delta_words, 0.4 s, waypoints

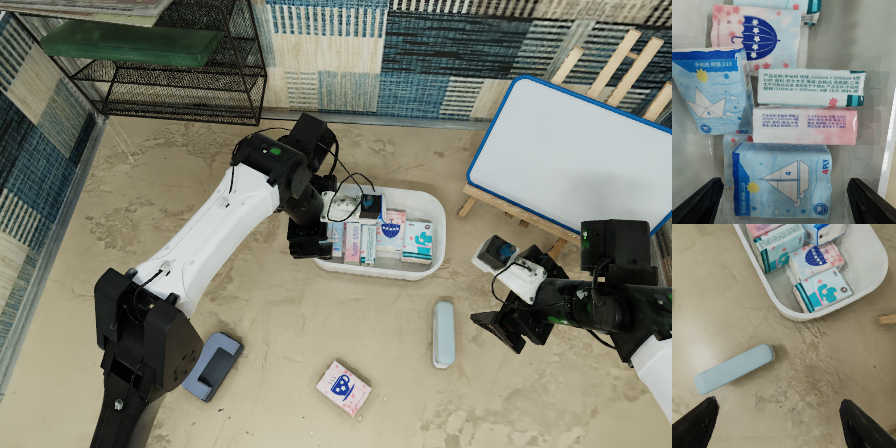R 231 628 178, -47 82 33, 57 0 82, 91. L -18 691 312, 34 94 1, -6 3 -100, 89. Camera 762, -1 91 42, 100 1 0

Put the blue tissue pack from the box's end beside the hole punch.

R near 1 tipaway 0 open 1 L right 8 down 24 away 14 tipaway 1 ccw 1 close 1
